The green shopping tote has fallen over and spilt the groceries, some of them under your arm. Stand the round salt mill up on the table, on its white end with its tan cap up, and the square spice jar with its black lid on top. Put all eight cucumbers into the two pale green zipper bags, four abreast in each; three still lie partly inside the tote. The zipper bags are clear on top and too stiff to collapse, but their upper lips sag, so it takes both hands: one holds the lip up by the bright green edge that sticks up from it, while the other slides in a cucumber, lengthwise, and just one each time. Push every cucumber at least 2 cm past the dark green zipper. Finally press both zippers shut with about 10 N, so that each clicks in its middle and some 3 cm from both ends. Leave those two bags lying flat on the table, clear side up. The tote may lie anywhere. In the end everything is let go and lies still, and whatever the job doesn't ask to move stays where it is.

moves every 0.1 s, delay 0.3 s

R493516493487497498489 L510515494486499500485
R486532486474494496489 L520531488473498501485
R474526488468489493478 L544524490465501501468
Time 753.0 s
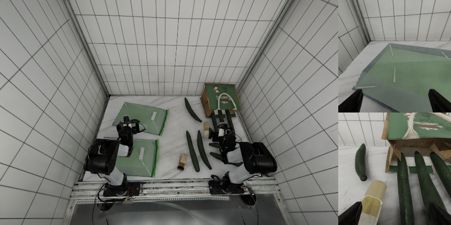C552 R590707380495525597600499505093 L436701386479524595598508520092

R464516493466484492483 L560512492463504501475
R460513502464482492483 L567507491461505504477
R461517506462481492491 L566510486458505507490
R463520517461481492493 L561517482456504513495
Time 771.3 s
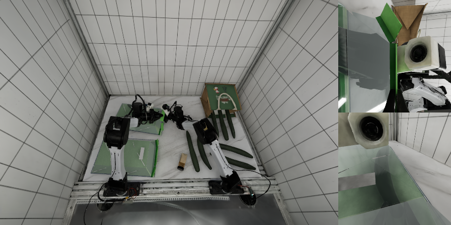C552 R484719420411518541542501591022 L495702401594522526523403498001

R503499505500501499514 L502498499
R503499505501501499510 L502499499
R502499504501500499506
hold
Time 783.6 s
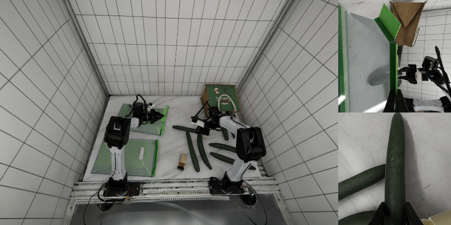C552 R555714376446583514531505595027 L497702400595521523522403497001

R495491501503499503490
R496493499502499503490
R497494499
R498495498
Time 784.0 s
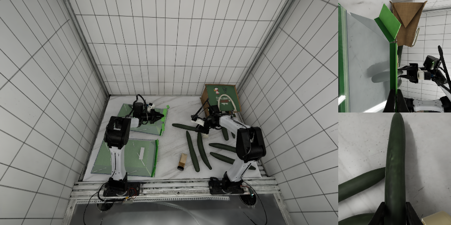C552 R554712379445582517532502595027 L497702400595521523522403497001

R500498498
R500501498
R501502498
R501503498
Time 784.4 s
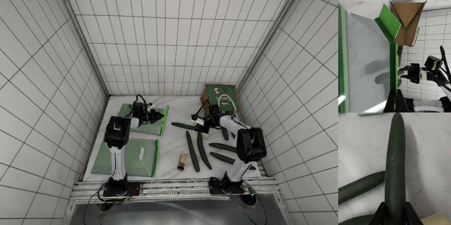C552 R553710379443580518531500595027 L497702400595521523522403497001

R501503498
R501503498
R501503498
R501502498
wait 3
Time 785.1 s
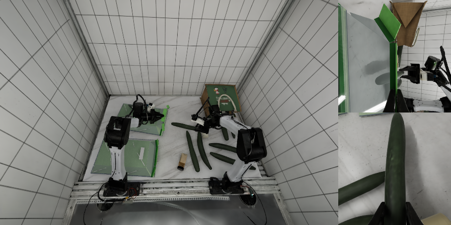C552 R553710379443580518531501595027 L497702400595521523522403497001

hold
R491501508500501500508
R482502516501502500500
R464504524502500502500
R451506532502498504500
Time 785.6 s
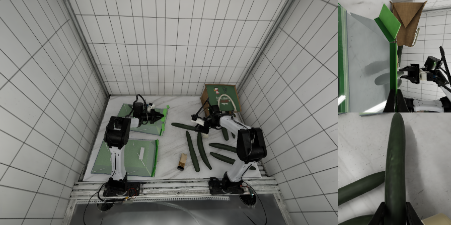C552 R553710379443580517531501595027 L497702400595521523522403497001

R445510537502497506500
R444511537501497509500
R445510537502497511500
R445509537503497513500
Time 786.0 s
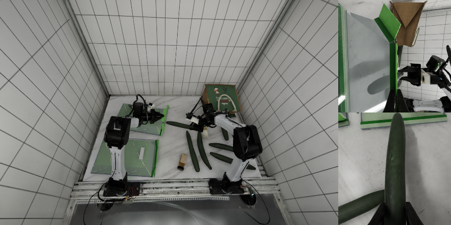C552 R542710383440578517527501596027 L497702400595521523522403497001

R445510537503497514500
R445510537503497514500
R446512537503497513500
R446512537503497513500
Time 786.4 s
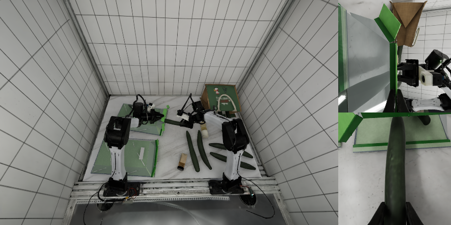C552 R523714393432572514522502597027 L497702400595521523522403497001

R457513531503498510500
R468513524503499506500
R483512515502500503500
R492511511501501500500
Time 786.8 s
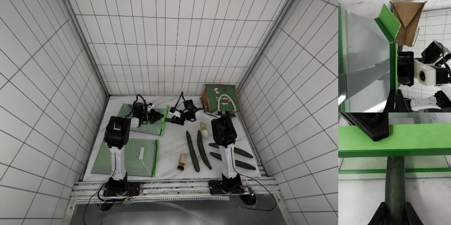C552 R508718402424563513518502598027 L497702400595521523522403497001

R496511509
R497511508
R497511508
R497512507
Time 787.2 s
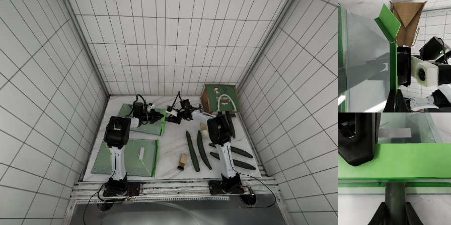C552 R505718404422561513518502598027 L497702400595521523522403497001

R494508508502499502514
R491504508503498504513
R503500504506497508508
R516502499506497511500
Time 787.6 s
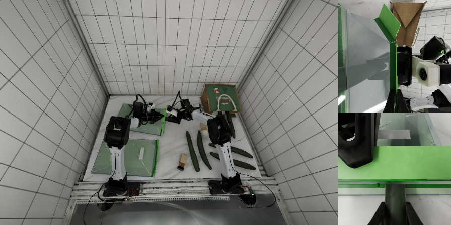C552 R504718404422561513517501598030 L497702400595521523522403497001

R541509491505499512500
R562504490505501514500
R561501495504505509500
R549501500503507504500
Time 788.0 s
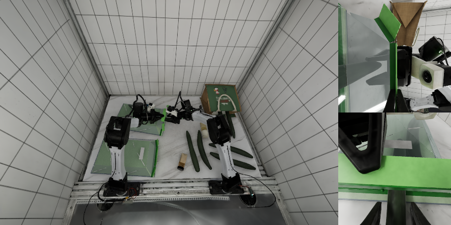C552 R504718403416552512513499599040 L497702400595521523522403497001

R525500501503504501500
R507501497
R501501498
R502502498
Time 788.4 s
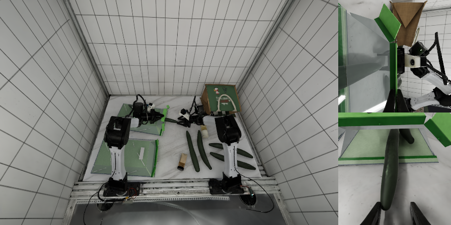C552 R525721402412544517520502598040 L497702400595521523522403497001

R502503498
R502503498500501497500
R502503499500502497500
R502503499500502497500
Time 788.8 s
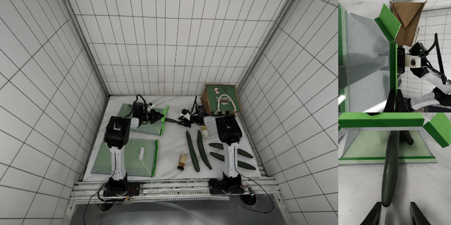C552 R524721402411543517519501598040 L497702400595521523522403497001

R502503500
R501504500
R501503500
R501503500
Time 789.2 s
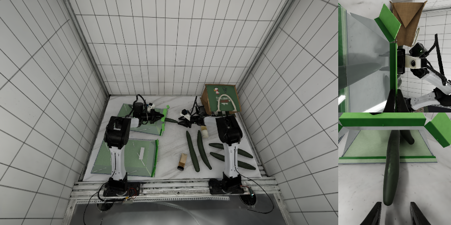C552 R525720401412544518520500598040 L497702400595521523522403497001

hold
hold
hold
hold
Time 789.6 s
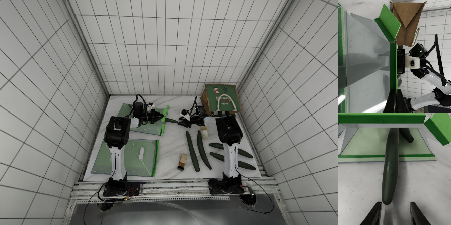C552 R525721402413545519521500598040 L497702400595521523522403497001

hold
R493499501500503501500
R487498503501506500500
R482498501501505501500
R479495501501502501500
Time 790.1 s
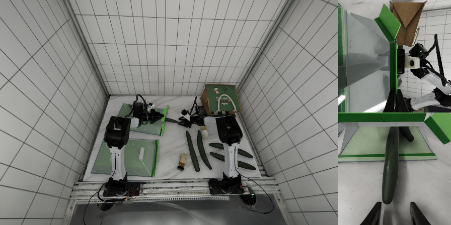C552 R525721401413546519521500598040 L497702400595521523522403497001

R486493502
R494493503501500502500
R498493505
R500493506
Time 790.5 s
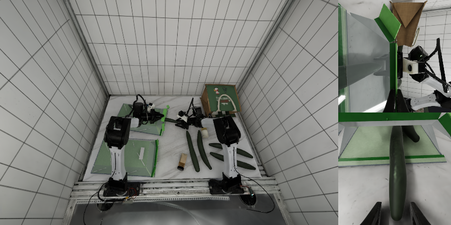C552 R519723399414547519522502598040 L497702400595521523522403497001

R500493506
R499493506
R499493506502500502472
R499493505502500502472
R499494505502500502485
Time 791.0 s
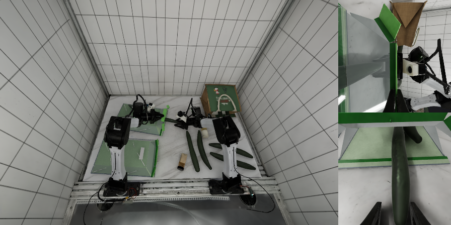C552 R519723399414547519522502598040 L497702400595521523522403497001

R498494504502500502493
R498494504502500502493
R498494504502500502493
R498495503502499502490
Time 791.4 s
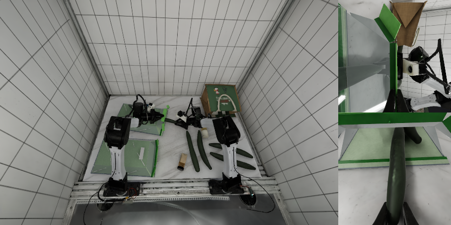C552 R518723399414547519522502597019 L497702400595521523522403497001

R498495503503499501490
R498496503503499501490
R499498501
hold
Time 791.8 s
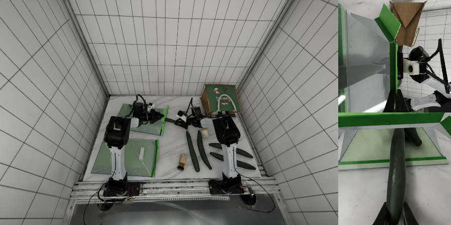C552 R518722399414547519523503597019 L497702400595521523522403497001

hold
R487492505502499506507
R475484511504500512500
R459483516504500516500
R447490515502499517500
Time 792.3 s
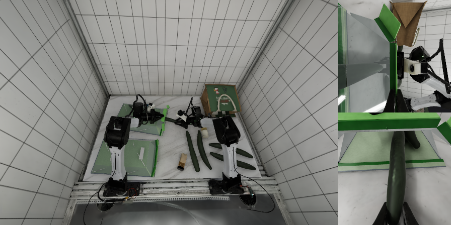C552 R518721400413545520523501597019 L497702400595521523522403497001

R442503513499500515500
R443509513497502514500
R443508515498502511500
R444509516498503508500
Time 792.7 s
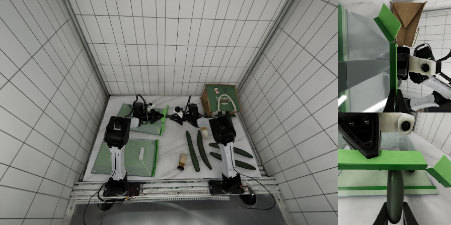C552 R507714406407530522522497598019 L497702400595521524522403498001

R455509513499503505500
R466511509498502502500
R482510505498502500500
R490509502499502500500 L502500498
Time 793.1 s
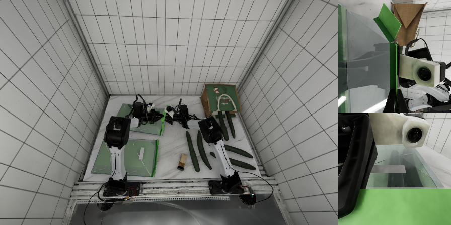C552 R488716409404519518518500598019 L497702400595521524522403498001

R494509500 L502501498
R494509499 L502501498
R494509499 L502501498
R494509499 L501501498
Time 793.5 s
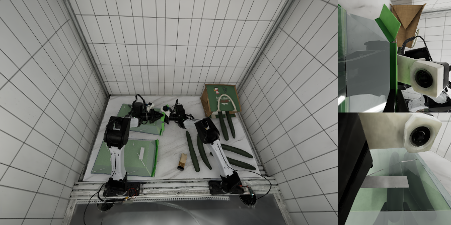C552 R483717410403517517517500598019 L496702401595521525522403497001

R494509499499502499514 L501501498
R494509499499502499510 L501501498
R495508500499502499505 L501501498
R496508500498502498500 L501501498
R497507500498502498500 L501501499
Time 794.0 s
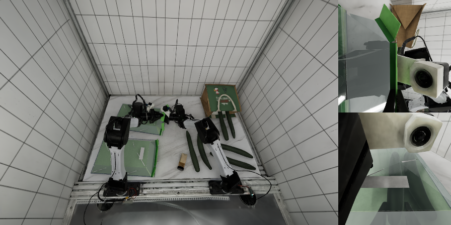C552 R483717410403517517517500598027 L496702401595521525522403497001

R499506500498502499500 L501501499
R500506500
R501505500
R501504500
